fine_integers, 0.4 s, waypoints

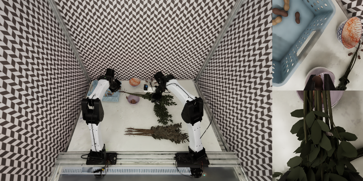R 412 -67 142, 6 35 -94, 98 -21 -2, 78. L 512 218 148, 43 -28 -86, 53 -69 49, 13. Camera -115 55 888, 63 2 -78, 0 -100 -2
41158,-6686,14215,-22382,-18052,-3901,7760,51208,21796,14814,25196,9162,4402,1347

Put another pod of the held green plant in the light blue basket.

41299,-6673,14283,-22224,-18145,-3928,7360,54113,25547,14666,25440,8837,4955,930
